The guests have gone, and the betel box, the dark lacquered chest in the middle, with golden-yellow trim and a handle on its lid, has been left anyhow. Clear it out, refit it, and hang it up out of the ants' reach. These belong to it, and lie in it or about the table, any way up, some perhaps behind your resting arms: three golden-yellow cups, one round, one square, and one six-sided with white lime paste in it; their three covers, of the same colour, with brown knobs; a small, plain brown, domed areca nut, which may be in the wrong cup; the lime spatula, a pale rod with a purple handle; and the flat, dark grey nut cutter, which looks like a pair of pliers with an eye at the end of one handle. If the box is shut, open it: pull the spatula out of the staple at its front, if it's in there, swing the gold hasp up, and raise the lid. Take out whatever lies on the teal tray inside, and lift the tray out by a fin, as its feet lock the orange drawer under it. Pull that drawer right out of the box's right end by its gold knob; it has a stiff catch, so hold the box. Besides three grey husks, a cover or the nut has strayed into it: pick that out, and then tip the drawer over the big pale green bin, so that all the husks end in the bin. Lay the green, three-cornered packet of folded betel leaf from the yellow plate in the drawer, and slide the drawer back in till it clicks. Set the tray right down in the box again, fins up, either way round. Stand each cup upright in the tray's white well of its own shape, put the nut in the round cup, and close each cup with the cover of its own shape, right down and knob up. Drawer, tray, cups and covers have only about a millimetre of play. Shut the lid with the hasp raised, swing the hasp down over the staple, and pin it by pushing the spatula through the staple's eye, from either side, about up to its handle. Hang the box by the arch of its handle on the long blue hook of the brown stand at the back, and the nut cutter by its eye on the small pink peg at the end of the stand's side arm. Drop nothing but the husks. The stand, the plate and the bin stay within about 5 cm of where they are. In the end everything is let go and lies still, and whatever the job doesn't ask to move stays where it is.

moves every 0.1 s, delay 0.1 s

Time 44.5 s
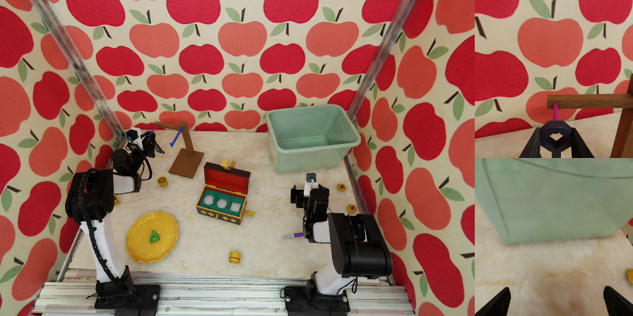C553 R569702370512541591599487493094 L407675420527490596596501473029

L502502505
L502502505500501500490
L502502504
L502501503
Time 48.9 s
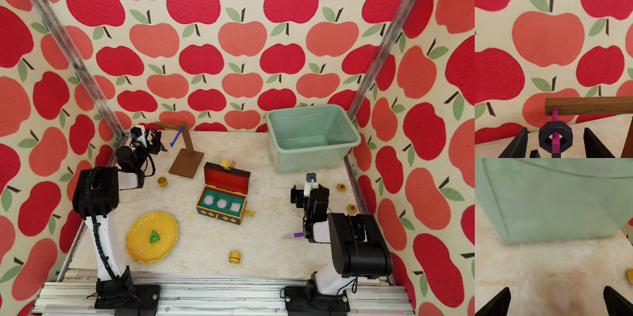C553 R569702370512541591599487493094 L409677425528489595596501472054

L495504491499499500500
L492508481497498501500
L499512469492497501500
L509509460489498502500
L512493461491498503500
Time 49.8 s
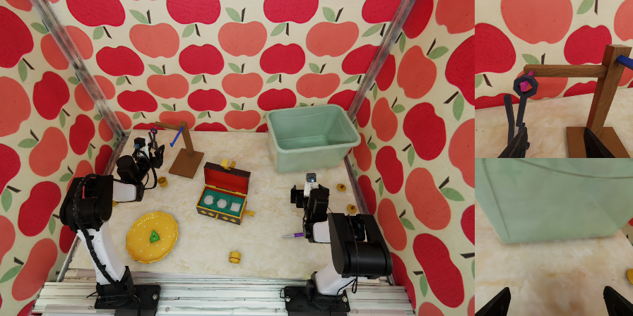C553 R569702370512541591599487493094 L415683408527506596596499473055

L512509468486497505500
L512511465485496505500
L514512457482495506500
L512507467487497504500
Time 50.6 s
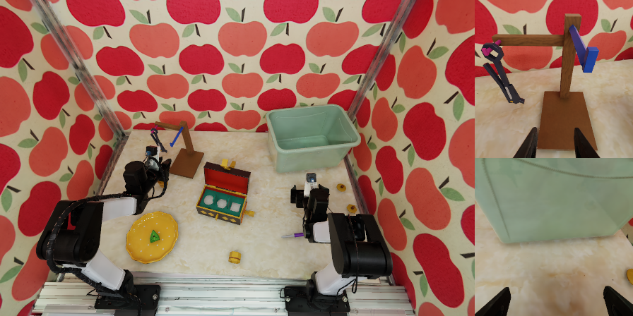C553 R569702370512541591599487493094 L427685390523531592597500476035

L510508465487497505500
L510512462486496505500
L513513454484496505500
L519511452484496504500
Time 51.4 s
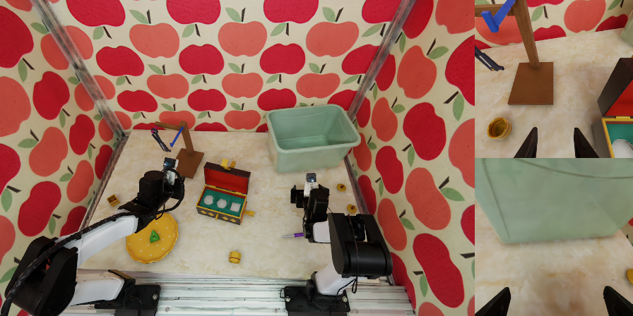C553 R569702370512541591599487493094 L446686367521553582596502474035

L517511469486494503500
L519510473487494503500
L520513474487494503500
L521519475486495504500
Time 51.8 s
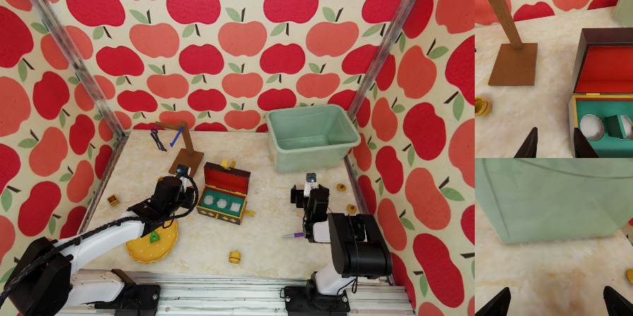C553 R569702370512541591599487493094 L457687358521562575596501473035

L521523477485496505500
L518522480487496505500
L515518484489496505500
L511515486491497504500
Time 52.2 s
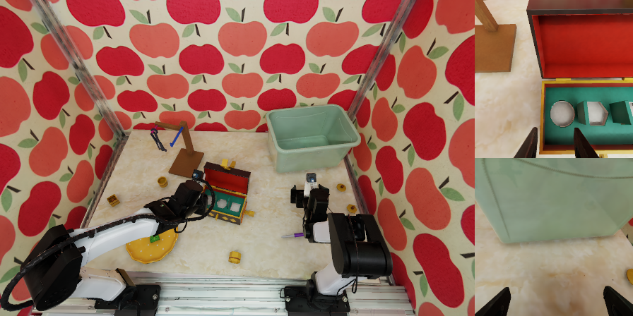C553 R569702370512541591599487493094 L467693353520571568596500471035

L506512489492497504500
L499508491494497504500
L498506493496497503500
L499505494497497503500
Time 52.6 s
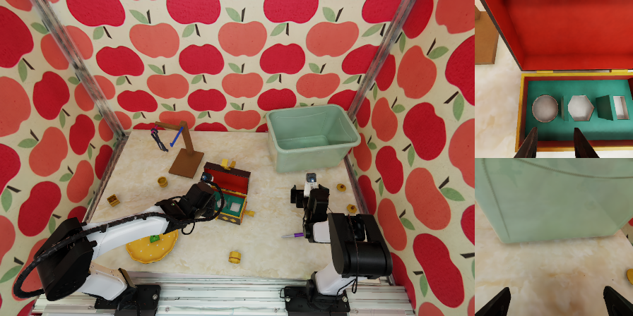C553 R569702370512541591599487493094 L472695351520575563596499471035

L500505495497498503500
L500505496497498503500
L499504497498498503500
L500504496498498503500
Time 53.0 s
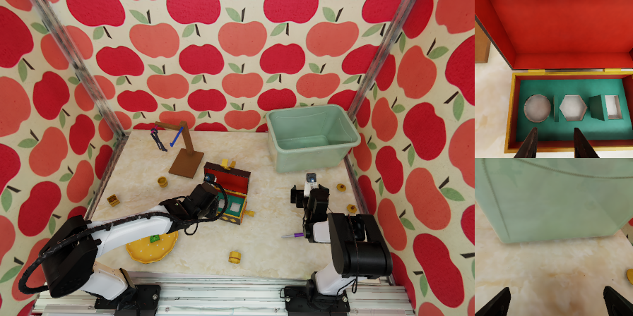C553 R569702370512541591599487493094 L475696350521576562596498470035

L500504496498498503500
L497503497498498503500
L493503497498498503500
L490503497498497504500
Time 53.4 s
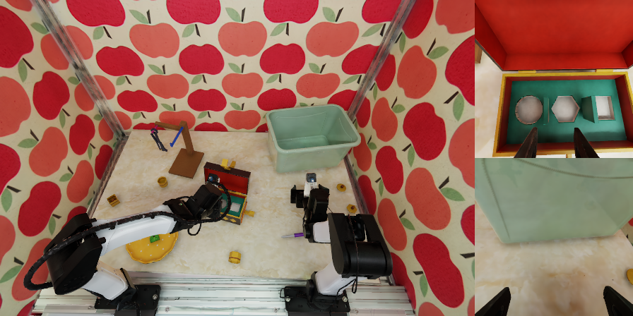C553 R569702370512541591599487493094 L477696350521576562595498470035

L490503497498498504500
L490503497498498504500
L490503497498498503500
L491502498499498503500
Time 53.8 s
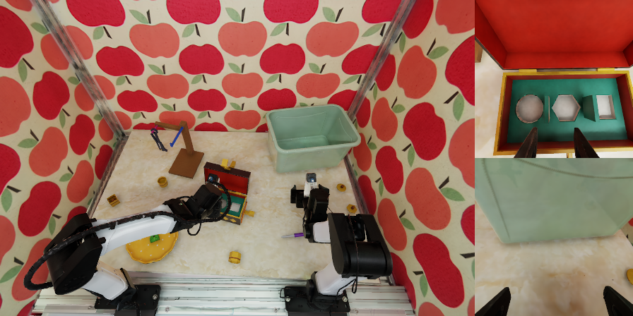C553 R569702370512541591599487493094 L477697349520577561595499470035

L493500499
L496499500
L498498500
L499498500
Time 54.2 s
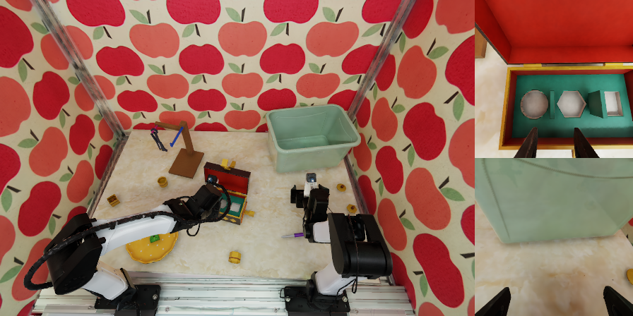C553 R569702370512541591599487493094 L475698349518578560596501471035

L500497500
L500497501
L501498500
L501498500
L501498500
L500498501
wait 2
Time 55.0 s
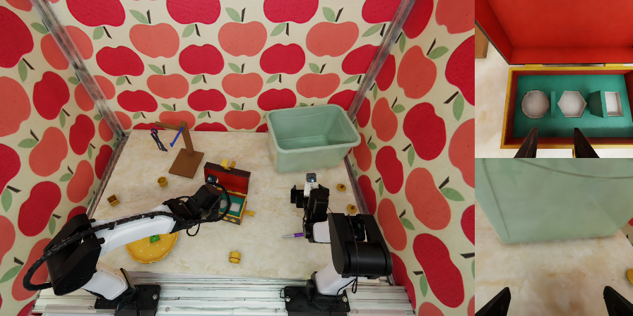C553 R569702370512541591599487493094 L475697349518578561596500471035

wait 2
L503501507501500498500
L506502514502501497500
L507507517
L507513517500501499500
L508518513
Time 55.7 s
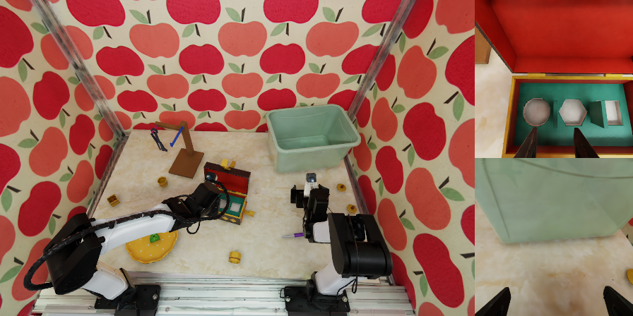C553 R569702370512541591599487493094 L475696352519575563596499473035

L509517511
L509511509
L508509508
L508510507499502500500
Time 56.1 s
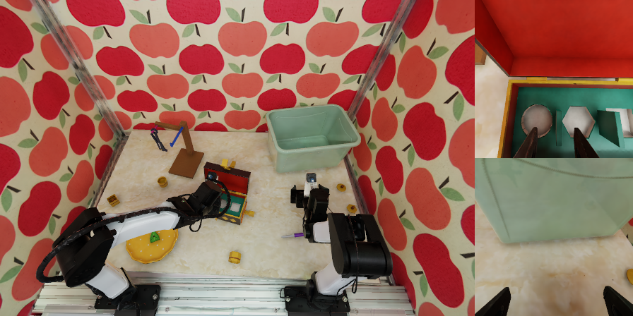C553 R569702370512541591599487493094 L475700354517576563596500474035

L507513506
L506515506497502501500
L504513505498502501500
L504509504498502501500
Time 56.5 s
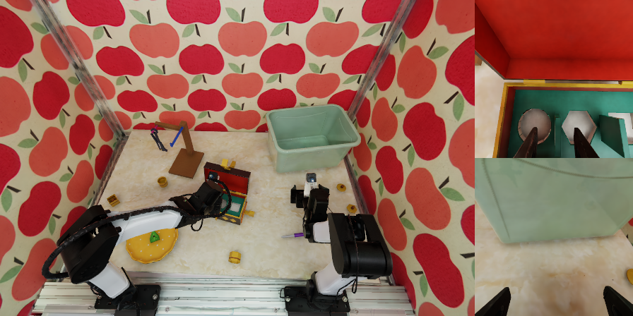C553 R569702370512541591599487493094 L476702356517576562597500474035

L505507503
L506507502498503500500
L505507502498503500500
L505507502498503500500
L504506501
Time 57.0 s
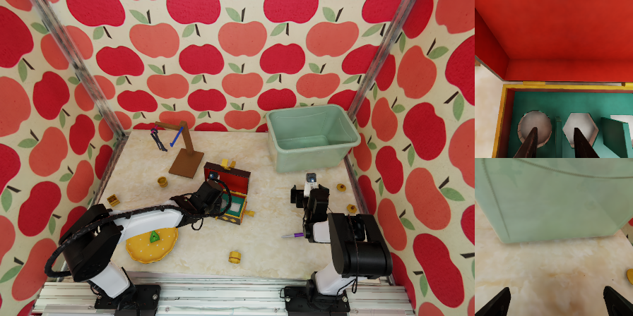C553 R569702370512541591599487493094 L476703356517577562596500473035

L504504501
L503501500
hold
hold
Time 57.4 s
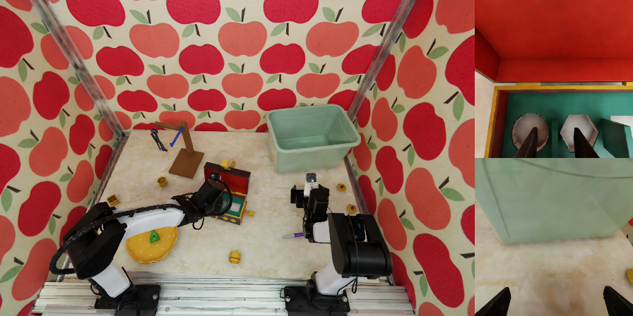C553 R569702370512541591599487493094 L477704356518577561596500472035

hold
hold
L499500500500499500465
L499500500500499500465
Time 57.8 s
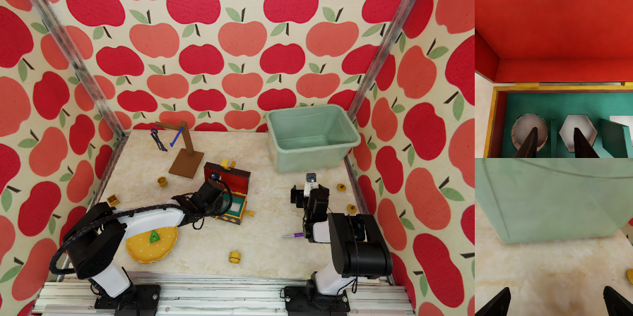C553 R569702370512541591599487493094 L477704356518577561596500471014

L499500500500499500485
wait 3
L499499498500500501496
L497499497499500502496
L496494497
L496490498
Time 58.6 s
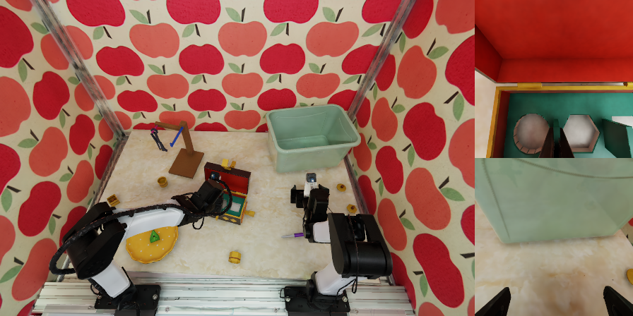C553 R569702370512541591599487493094 L477704357518578560596500472004

L496485497
L495481497499500502496
L494475496
L493469495499499502496
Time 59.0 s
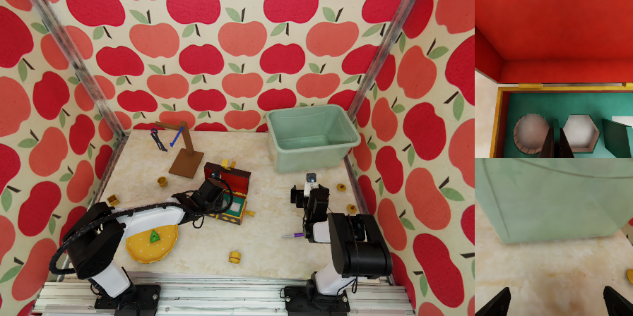C553 R569702370512541591599487493094 L477703356516579559596501472004

L495464494499501501496
L496462494499502501496
L489463492499504500496
L483464490499507500496
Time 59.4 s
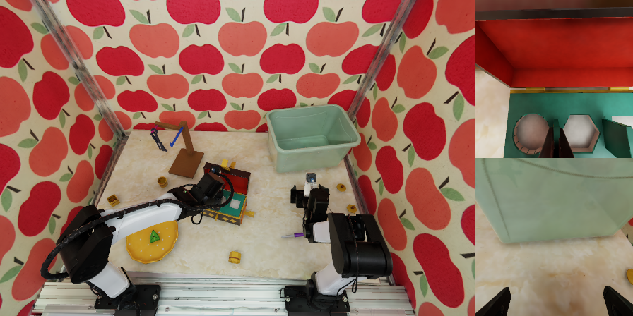C553 R569702370512541591599487493094 L477695356516580558596502471004

L472467487498510500496
L463469487499512501496
L462475485499512501496
L462482480498515502496
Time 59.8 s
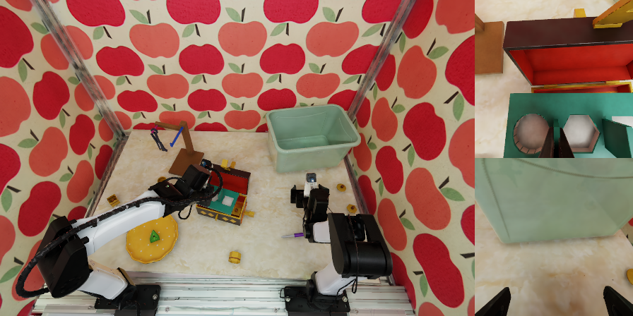C553 R569702370512541591599487493094 L467683355522579557594500465004

L463486477496517501496
L465487478496518501496
L464486480498518500496
L465485482500518499496
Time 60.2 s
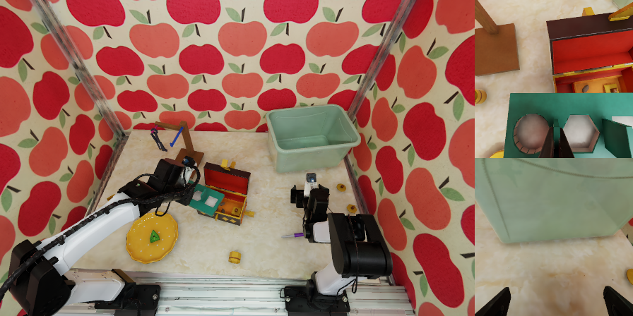C553 R569702370512541591599487493094 L456677353527580554590499456004

L467487483500518499496
L467491487501518499496
L468494491501519499496
L471494494502519498496
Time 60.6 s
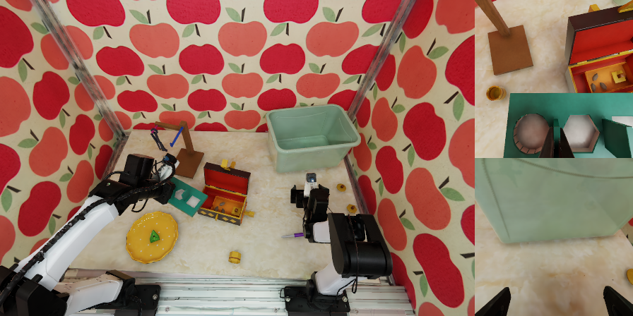C553 R569702370512541591599487493094 L442673352532579551585499448004

L473496498503519498496
L475497502504520498496
L474498507504519498496
L474503511504519498496
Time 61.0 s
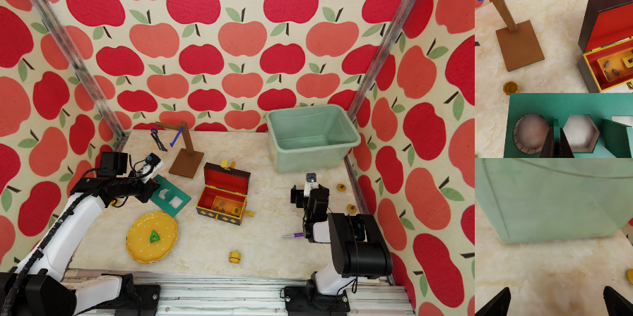C553 R569702370512541591599487493094 L427674354537579548579499439004

L476506512504518497496
L477508512503518497496
L487504507503516496496
L488505509503515496496
